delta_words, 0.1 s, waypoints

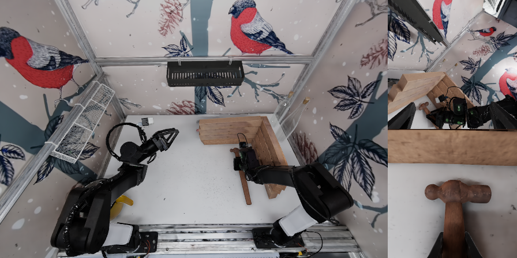R 251 781 424, -4 72 69, 100 0 5, 24. L -86 497 402, 82 -22 53, 25 -69 -68, 94. Camera 798, 0 77 64, 100 1 0

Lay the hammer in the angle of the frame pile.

R down 2 tipaway 0 open 28 L down 1 tipaway 0 open 1
